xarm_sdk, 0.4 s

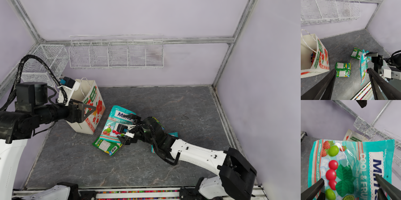R 254 69 258, 47 86 -19, 80 -33 50, 87. L 263 188 398, 63 -52 -58, -51 -84 21, 74. Camera -112 -59 881, 64 -1 -77, -2 -100 0
right.set_servo_cartesian([253.8, 69.1, 257.5, 111.2, -57.7, 132.9])
right.set_gripper_position(761)
left.set_servo_cartesian([262.5, 188.1, 397.5, 160.1, -52.2, -15.2])
left.set_gripper_position(647)

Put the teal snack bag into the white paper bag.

right.set_servo_cartesian([248.9, 70.2, 303.5, 93.0, -51.9, 150.2])
right.set_gripper_position(704)
left.set_servo_cartesian([208.6, 134.0, 389.2, 149.8, -56.0, -15.7])
left.set_gripper_position(649)
